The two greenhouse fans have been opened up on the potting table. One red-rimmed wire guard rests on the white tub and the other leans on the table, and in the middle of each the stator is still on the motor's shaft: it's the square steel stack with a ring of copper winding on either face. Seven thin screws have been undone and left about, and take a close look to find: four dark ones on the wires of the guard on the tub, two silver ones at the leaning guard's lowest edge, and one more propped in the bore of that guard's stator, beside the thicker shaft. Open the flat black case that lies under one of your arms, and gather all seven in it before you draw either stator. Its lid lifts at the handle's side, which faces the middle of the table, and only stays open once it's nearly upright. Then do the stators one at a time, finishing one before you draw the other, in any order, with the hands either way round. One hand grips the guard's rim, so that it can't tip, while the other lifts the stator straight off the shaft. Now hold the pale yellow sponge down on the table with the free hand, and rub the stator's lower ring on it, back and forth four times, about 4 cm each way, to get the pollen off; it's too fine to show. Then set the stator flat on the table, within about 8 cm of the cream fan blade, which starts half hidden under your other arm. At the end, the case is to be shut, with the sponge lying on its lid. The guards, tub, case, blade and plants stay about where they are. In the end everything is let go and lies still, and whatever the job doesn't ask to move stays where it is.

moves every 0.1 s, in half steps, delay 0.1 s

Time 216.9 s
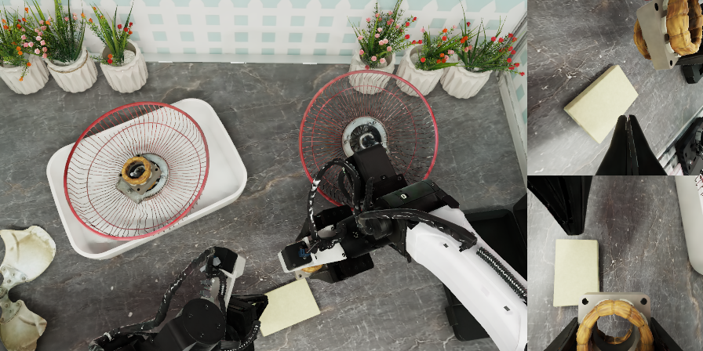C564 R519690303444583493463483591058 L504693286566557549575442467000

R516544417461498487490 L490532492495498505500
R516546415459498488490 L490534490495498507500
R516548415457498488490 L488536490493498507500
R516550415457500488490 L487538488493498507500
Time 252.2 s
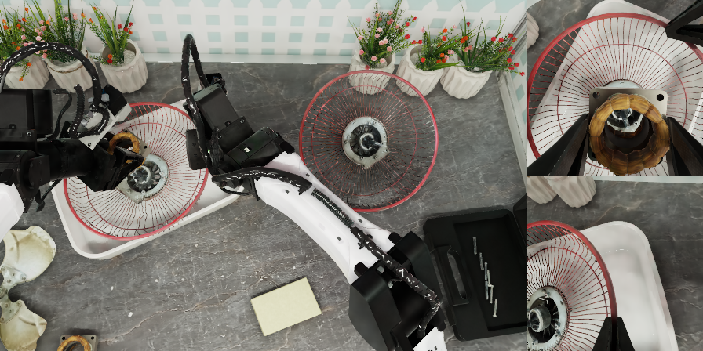C564 R476688356464575555593522530005 L446676344547573550576495435058

L495482485492500500490
L495484487494498499490
L495486485494498499490
L495486485494498499490
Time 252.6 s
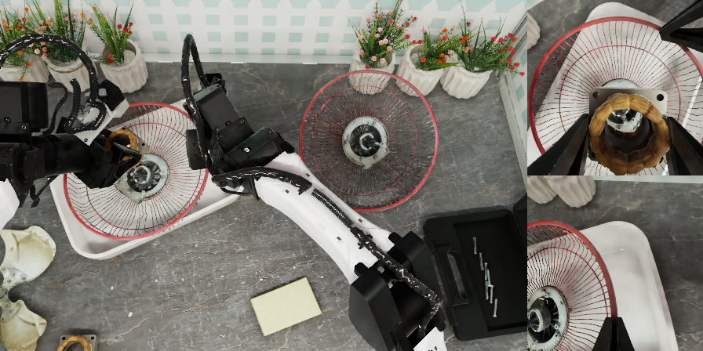C564 R476688356464575555593522530005 L446673343547574549576495435058

L495482487494498499490
L496484489494498499490
R498500498500500500506 L496490489
R498500498500500502506 L496498489494498499490
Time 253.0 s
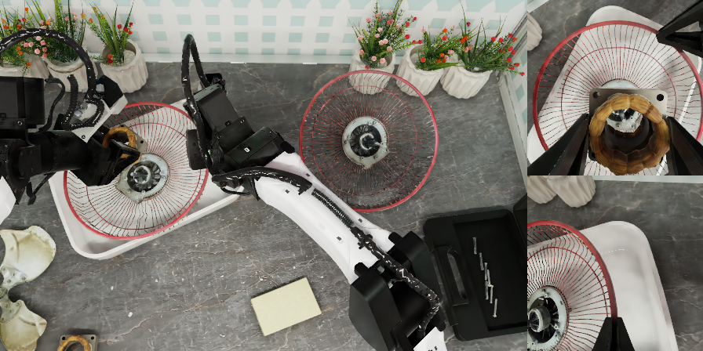C564 R476689356464576555593522530006 L446670343547574549576495435058

L495504487494498499490
R499488504 L495504487494498499490
R495478507505500505500 L496502491
R493478507505500505500 L496502493
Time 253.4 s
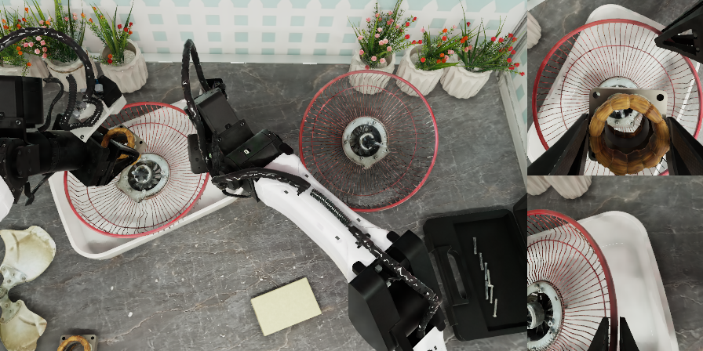C564 R477691355465577553593522530010 L446670342547574548576494435058

R493478507505500505500 L499504496
R493478507505500505500
R493478507505500505500
R495480507
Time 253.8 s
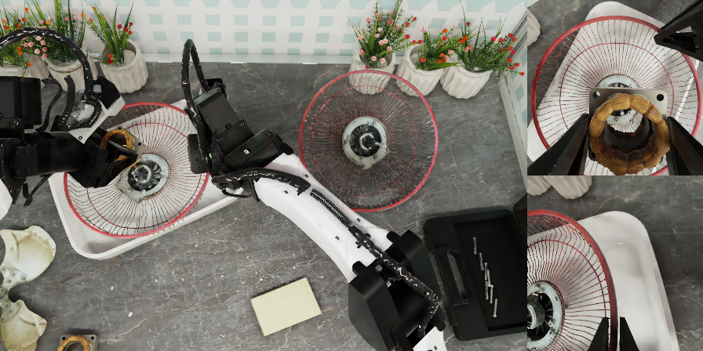C564 R477691355465577553593522530010 L445670342547575547576493435058

R495480505
R497484505
R498486502
R500492502
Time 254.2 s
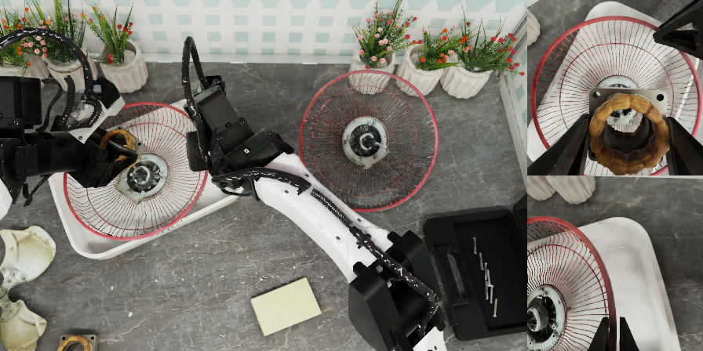C564 R476689356463576554592523531010 L445670342547575547576493435058

R502496500
hold
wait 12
R500494498500500500516
R500492500500500500516
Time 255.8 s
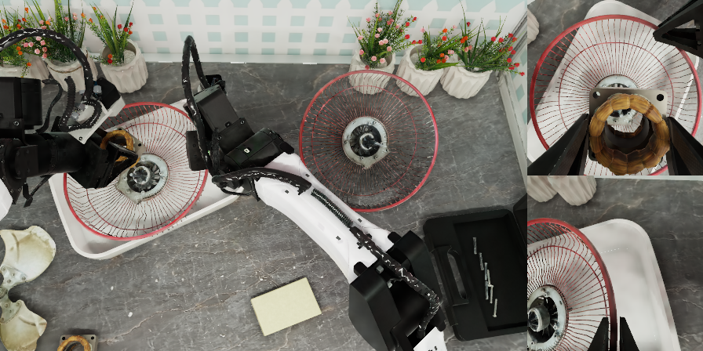C564 R476689356463576554592523531013 L445671341547575547576492436058

R500490500502500500524
R500488500502500500516
R502468500505500503510
R502452500507502505500
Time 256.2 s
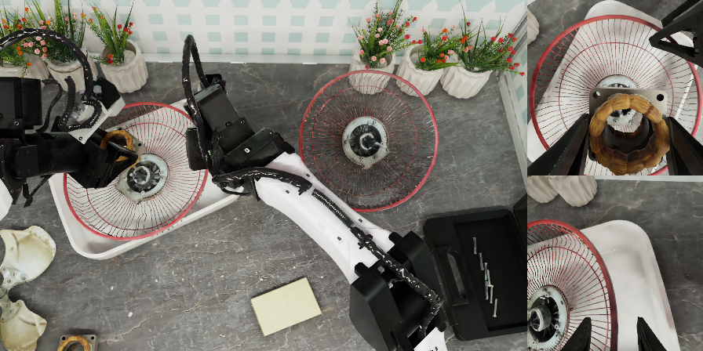C564 R476688356463575554592523531040 L445671341547575547576493435058

R505430497509502506500
R505420495510500508500
R515422485507500505500 L512502487500504502490
R521430473 L522502475498506502490
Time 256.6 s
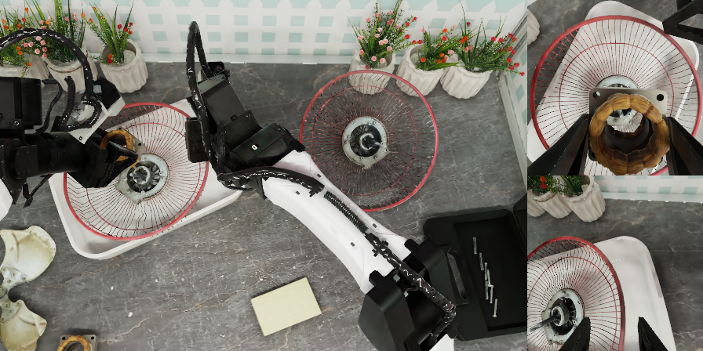C564 R476677356460570559591526532042 L445671341547575547576493435058

R534458455496496499500 L537504458499510504490
R544482442491490496500 L553502447499514506490
R550510433485484495496 L559502439500514508490
R544520434485480497500 L556504442500514508490
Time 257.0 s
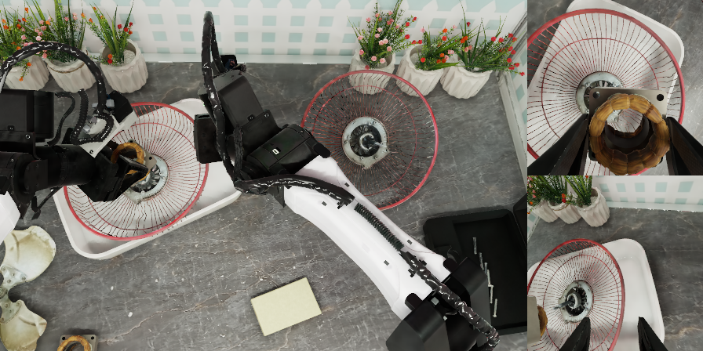C564 R481667349458569558590527533041 L452671335550575543572492431058

R547526438485478499494 L548508446500512510490
R543526440488476502500 L543512449500510512490
R539520439491474506495 L543514449500508512490
R535516440493474507500 L545514448500508512490
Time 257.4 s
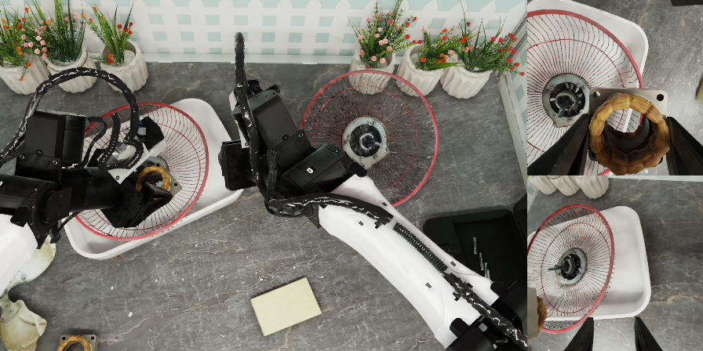C564 R491671338454575548588529538035 L462671324553576538565493424058

R533514440494472509495 L545512450500508512490
R531514441494472509500 L544512453500508512490
R533516440494472511495 L542514453500506512490
R533518438492472512500 L542516453500506512490
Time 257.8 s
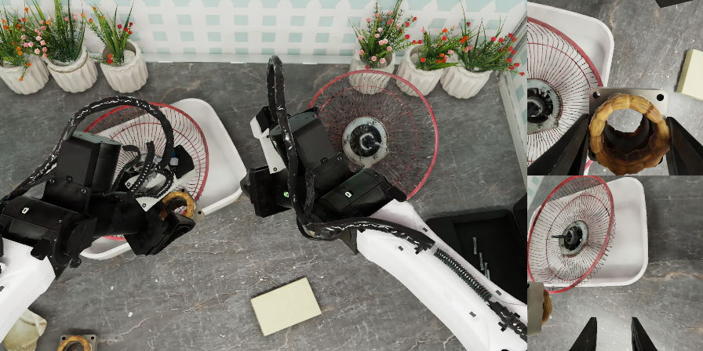C564 R499673327447575540582534545029 L472672314554578533558495419058

R533518438493472514495 L542516453500506512490
R533516438494474513500 L542514455502506512490
R532518435495474515495 L542514455502506512490
R534518434495474515500 L542514457503506514490
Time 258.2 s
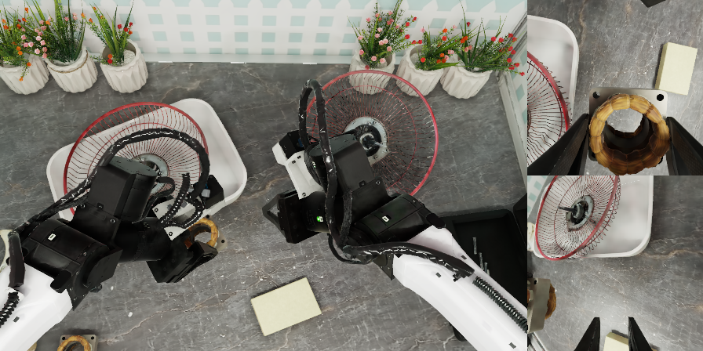C564 R507676317440573532576541551024 L481674304554579528551495414058

R532516435495474517495 L545514459503506514490
R532516437496474519500 L543516459503504514490
R532516435496474519495 L541522459503504514490
R533516432496474521500 L541528461503502514490
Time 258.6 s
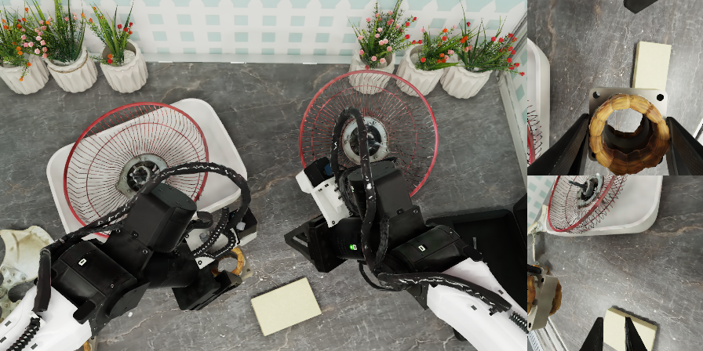C564 R515678307432569525569547555018 L491675294554581522542496410058

R532522433498474521494 L541536469504502511490
R530528433498474521495 L542544475504500511490
R521544443498476519495 L540560486506498511490
R514552456497478517500 L536570497506496511490
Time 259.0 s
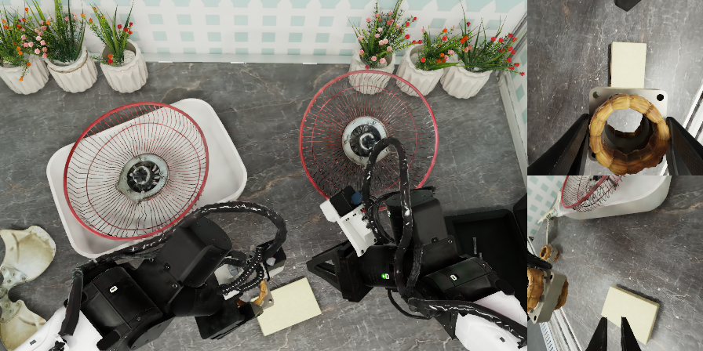C564 R522682297425563520560553560011 L499678285554582518536497407058

R502542471498482513500 L524564509504494511490
R497538484500486510500 L516564521504492511490
R492536491502488510500 L513556526508492509490
R495544493499492506500 L513556526508492509490
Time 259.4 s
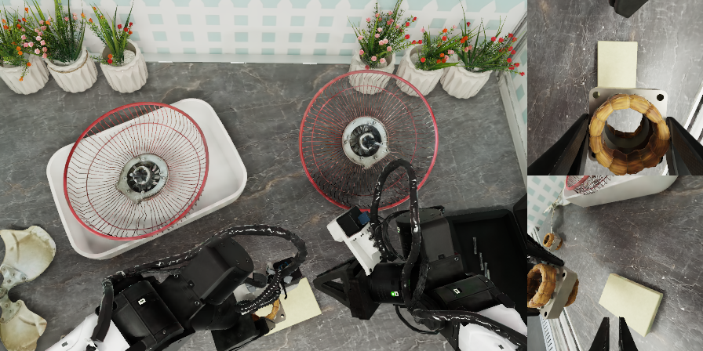C564 R524688293421559516554555563008 L503685282553583516534496406058

R497544495497492505500 L512554520506494509490
R495532497497494505500 L508546521506494509490
R496526499497494505492 L504540522506494509490
R495526495495494505492 L502538520506494509490
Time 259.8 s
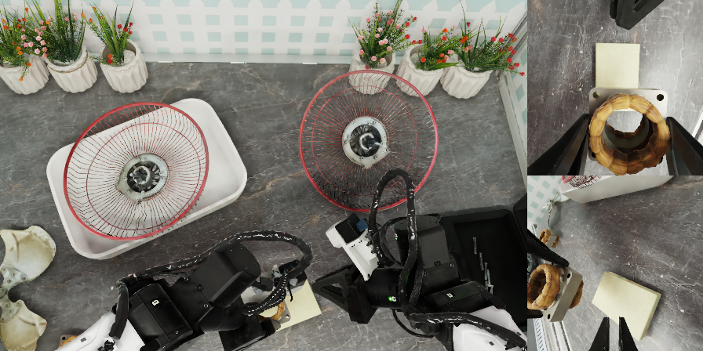C564 R524693293420558516553555564004 L505690283554583517534497406058

R497530495493494504500 L502542520506494509490
R496532493492494502500 L500546518506494511490
R496532493492494502500 L500548518504492511490
R496530493492494502500 L499542516504492511490
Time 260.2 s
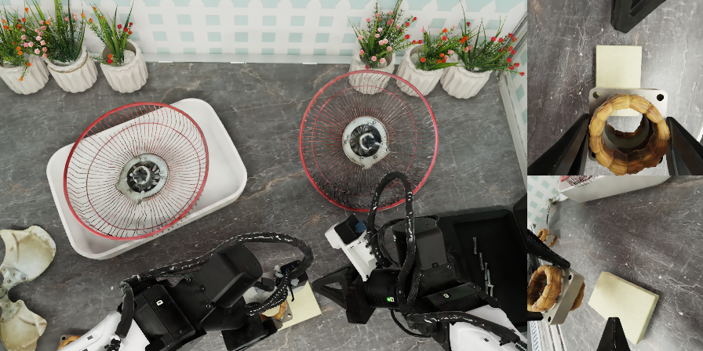C564 R524695293420558516553555565000 L506692283554582517534497406058

R496524493492494502500 L499534516506494509490
R496520491493494504500 L497530517506494509490
R498516490493496504500 L497528517506494509490
R498518488492496502500 L495526517504494511490
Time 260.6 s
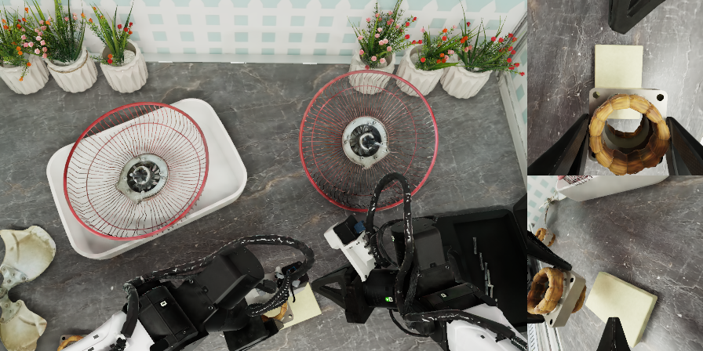C564 R524697293420558516552555565000 L506694283554582517534497406058

R498516490492496502500 L495526515504494511490
R498514490490496502500 L494524513504494509490
R498512490492496502500 L496512511504496507490
R498508492494496501500 L500502508
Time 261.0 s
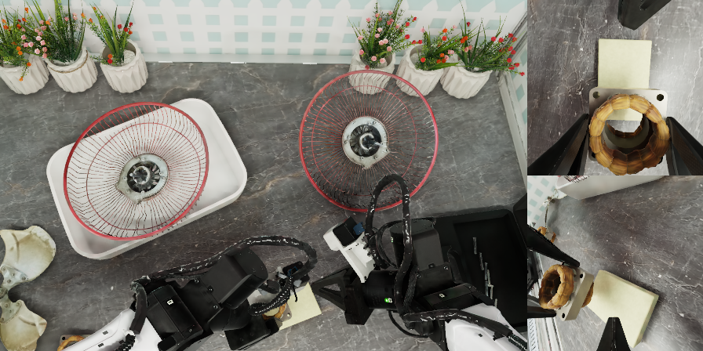C564 R524698293419557514552556564000 L506697285550584519536499407058

R499504496 L501498504
R499502496 L502496502
R502502498 L502494502
L502494502
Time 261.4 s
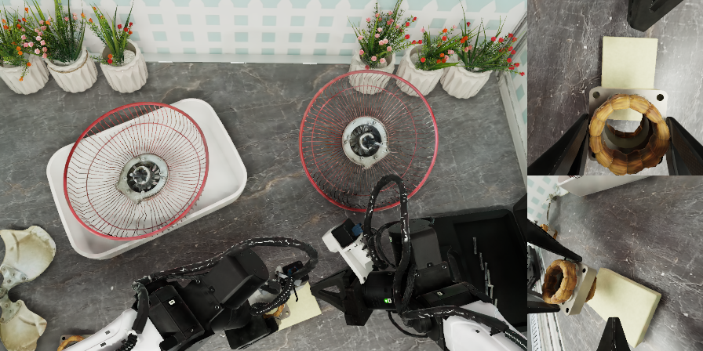C564 R524699292419557512550558564000 L505698285549585520537501407058

L502494502
L502496502
L502496502
hold
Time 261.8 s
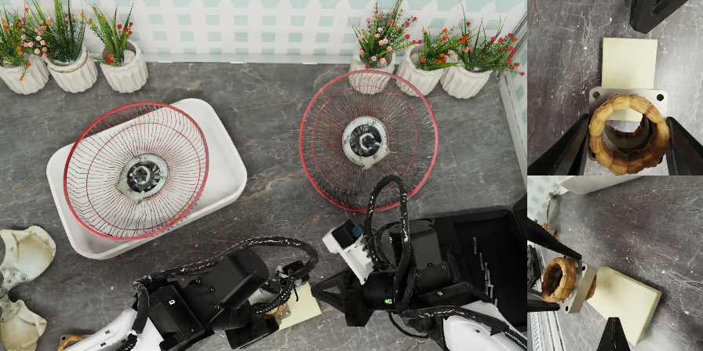C564 R524699292419557512550558564000 L505697285549585521537501407058

R498498502
R499498504
R499498504
R498498502
R495510505 L508506500
R493522507502498502500 L517514503
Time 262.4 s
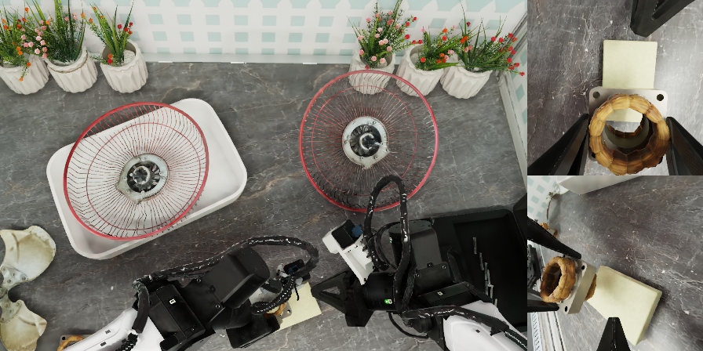C564 R524699292419557512550558564000 L506697286549584521537501407058

R491538508502496502500 L534524508
R491546508 L542528508
R490536502505496503500 L539520511
R494534499505496503500 L533512512505498493490
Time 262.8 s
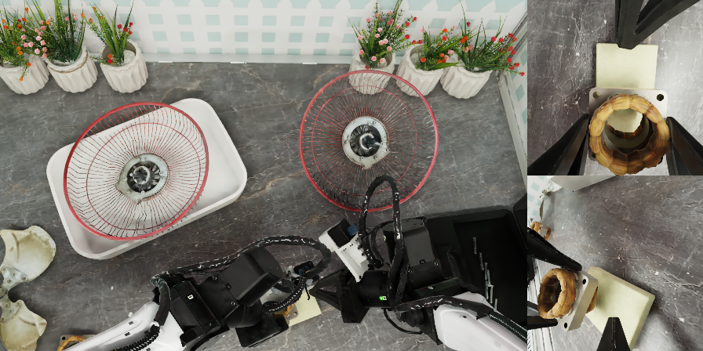C564 R523705293419558511551559563000 L509702286547586518536500407058

R494528499505496503500 L525506513505498493490
R493528495505496503500 L523504514505498493490
R496526493 L518506511505498495490
R496522493 L516506507505498495490
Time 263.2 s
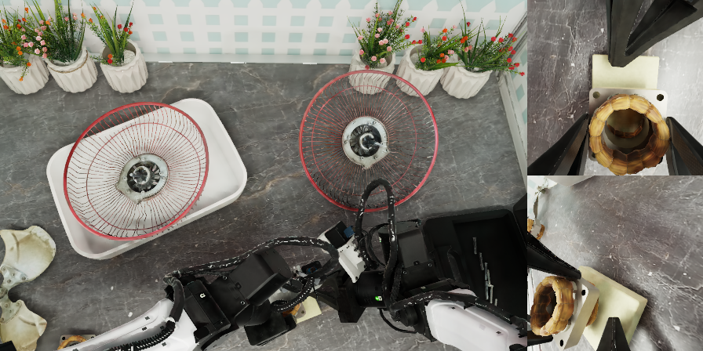C564 R523709294419557511550559564000 L512705287548586518536500407058

R496522493 L513506506505498497490
R496518493 L511506506
R498514490 L507512507
R498508490 L505514507
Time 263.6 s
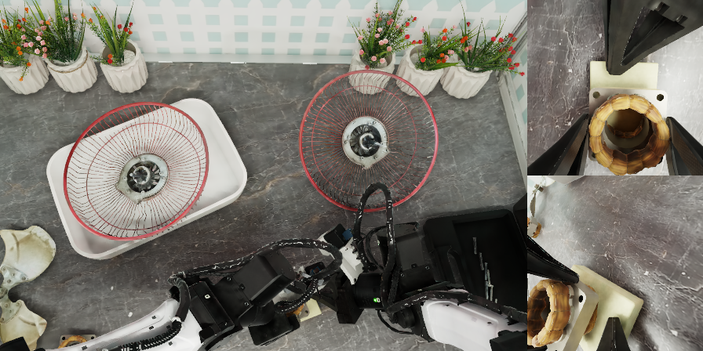C564 R523712294418557511549558565000 L514706287549585519535500406058

R498508488 L505512505
R498508488 L503508504
R499508486 L500508502
R500508488 L498508500
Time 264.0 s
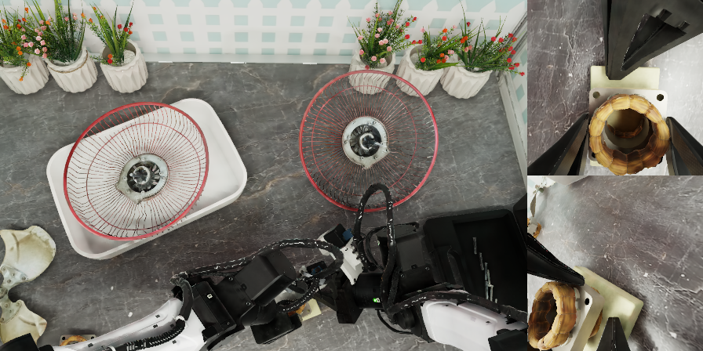C564 R523712295418556512549558565000 L515707288550585519535500406058

R498506490 L498508500
R499504494 L498508500
R499504494 L498508500
R499502496 L496508499
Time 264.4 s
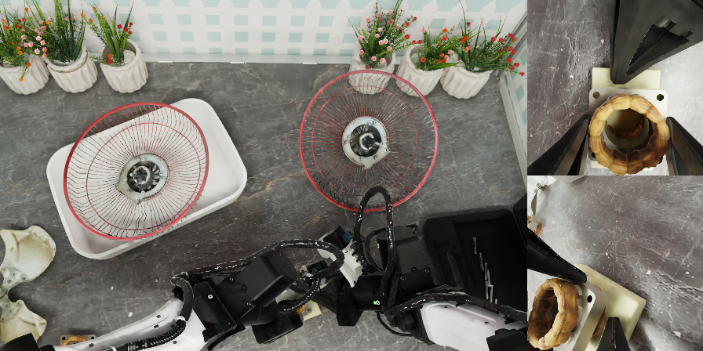C564 R522712294418556511548558566000 L515706288550584520536501407058

R499502496 L493508497
R502502498 L493508495
L493506497
L495506497
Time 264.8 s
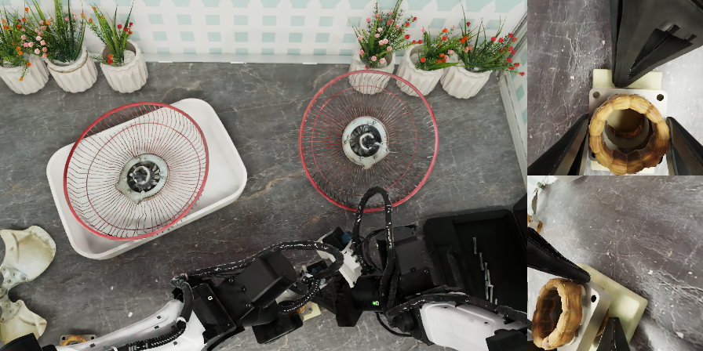C564 R522712293418556511548558566000 L515707288550584521536502407058

L495504497
L495504497
L495504497
L495504497
L495502497
L497502496
L497502496
L497502496
L498502498
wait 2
L485498495498500498490
L472492493
L454492485
L440492475
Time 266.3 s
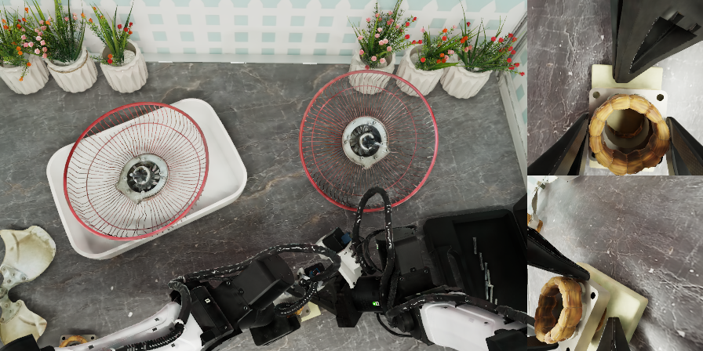C564 R522712293418556510548558566000 L514708288550584521536502407058

L438494476
L445498478
L483494495
L518490509502504500490
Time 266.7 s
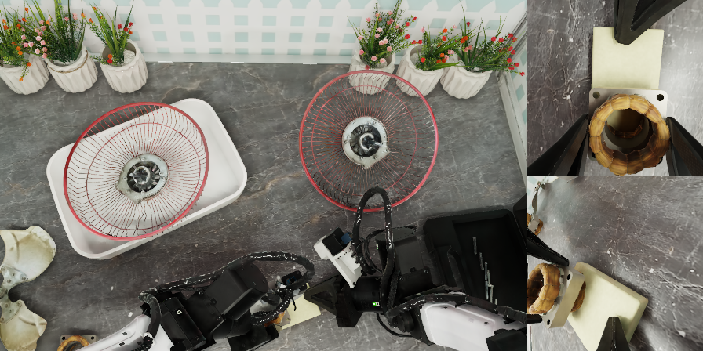C564 R522712293418556510548558566000 L505707284550584521537501407058

L544490518
L563488528
L567486532505502495490
L563486528503502495490
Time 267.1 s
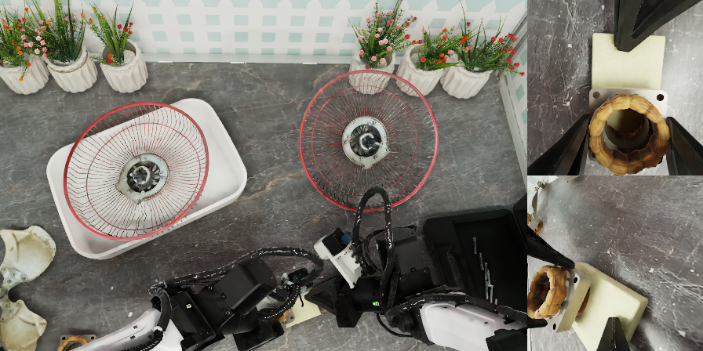C564 R522712293418556510548558566000 L509707286549585520537501407058

L525492513
L490496502499500496490
L464498491
L445496480
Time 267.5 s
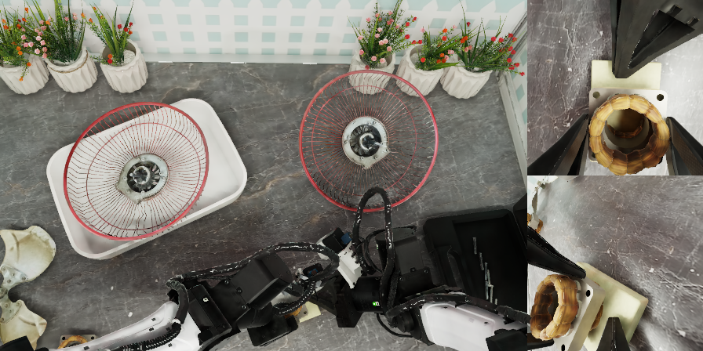C564 R522712293418556510548558566000 L513707287550584520536501407058

L440494477
L445496480
L485494495500502500490
L518490507502502500490
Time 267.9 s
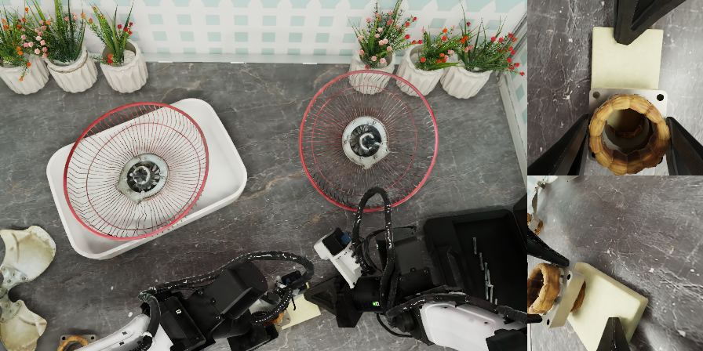C564 R522712293418556510548558566000 L505707284551584520537500407058

L542490518
L561488529
L567486532
L563486528
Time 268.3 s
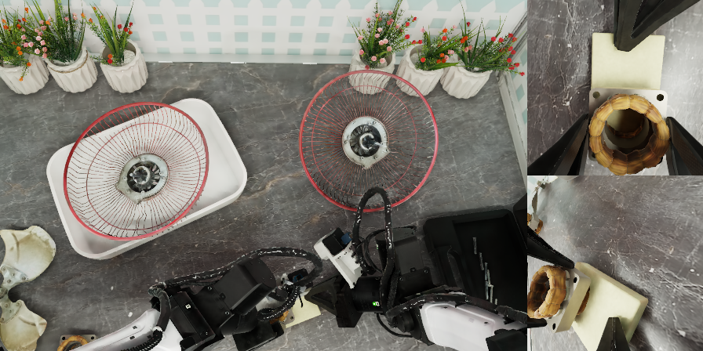C564 R522712293418556510548558566000 L509707285549585520537501407058

L525492513
L493496504501500496490
L466498492
L448496484
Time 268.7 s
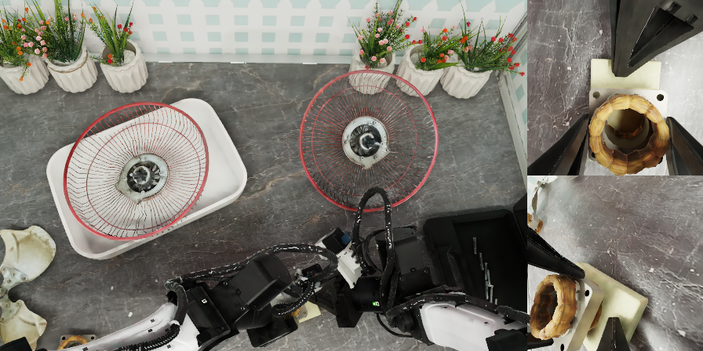C564 R522713293418556510548558566000 L513707287550584520536501407058

L441494479
L446496482
L483494495
L516490509
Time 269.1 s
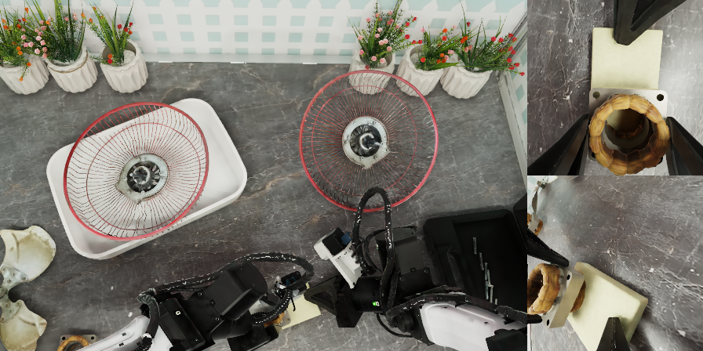C564 R522713293418556510548558566000 L505707284551583521537501407058

L542490518
L561488529502502500490
L567486532
L562488526
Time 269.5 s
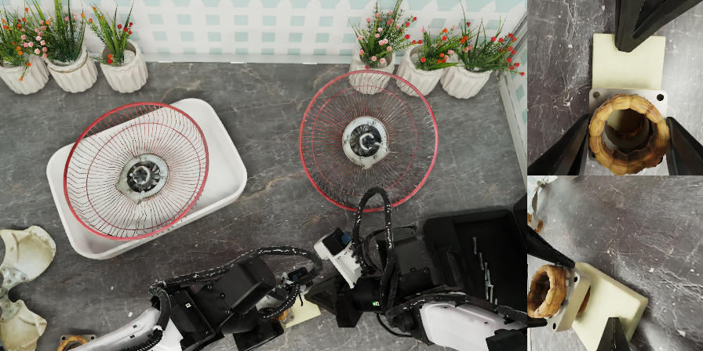C564 R522713293418556510548558566000 L509707286549585520537500407058

L525492511
L490498500499500496490
L464498491
L445496480
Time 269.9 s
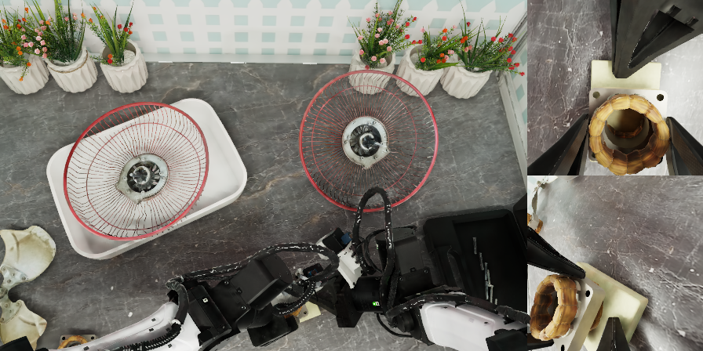C564 R522713293418556510548558566000 L513707287550584520536501407058

L440494477
L445496480
L483494495500502500490
L516490509502502500490
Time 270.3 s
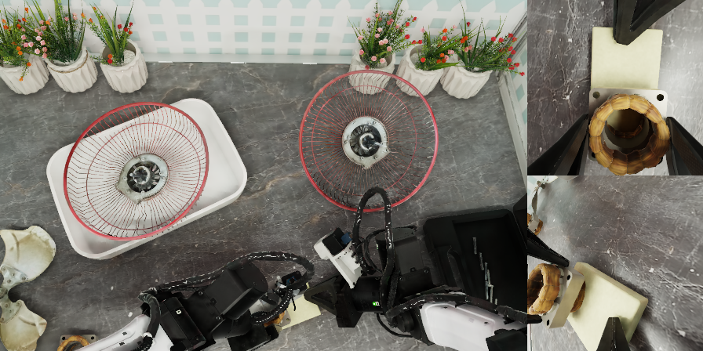C564 R522712293418556510548558566000 L505707284551584520537500407058

L542490518
L561488529
L567486532
L563488528
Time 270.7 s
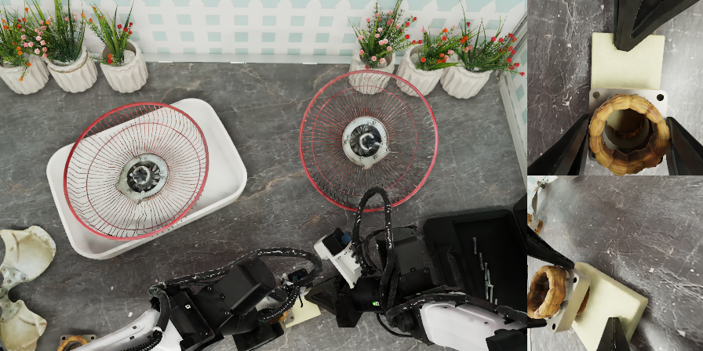C564 R522712293418556510548558566000 L509707285549585520537500407058

L538478517
L516466509
R496482511502500500500 L496448501
R492466524506502499500 L485428499
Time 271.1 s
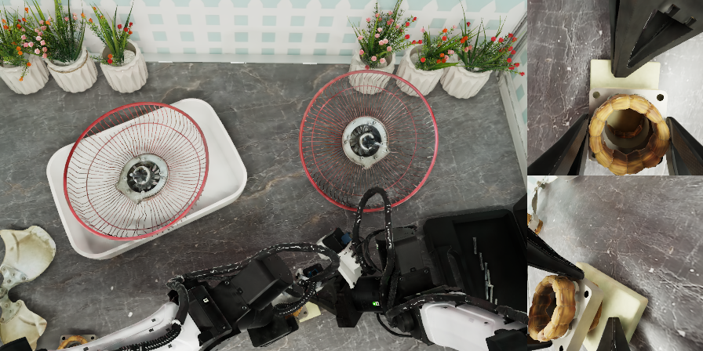C564 R522712293418556510548558565000 L513707287549585520536501407058

R495446527 L483418497
R496434523505500503500 L488416502505500493490
R496442513503498505500 L500428508506502491490
R501450504499498506500 L506444511506502491490
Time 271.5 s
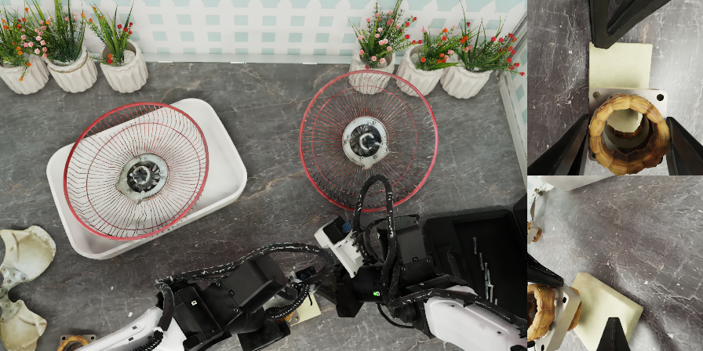C564 R522706297420558513551555566000 L509702284546587518536500407058

R504460499499498506500 L513450514508502488490
R504458501501498506500 L516450517510502488490
R500456502504496507500 L518448519509502486490
R499458504504494509500 L520448518509502486490
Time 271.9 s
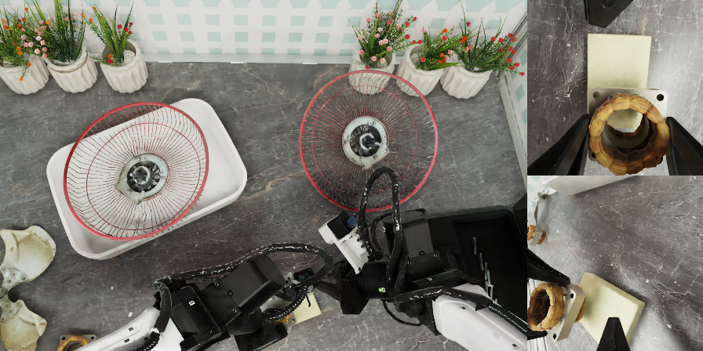C564 R524703297421559513552556564000 L508702283545588517536499407058

R498460502504494509500 L520448518509502486490
R496460503504494509500 L520450518509502486490
R494456501504494511500 L517462515508502488490
R495456503506494511500 L512482508505502493490
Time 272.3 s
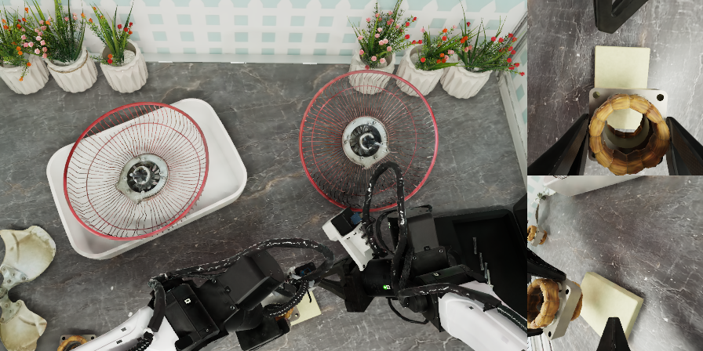C564 R525700297421560512553556564000 L509697285548585520536501407058

R492462502506494511500 L506498501
R490468502506494511500 L504504499
R488472502504494511500 L502504500
R489472504506494511500 L502504502
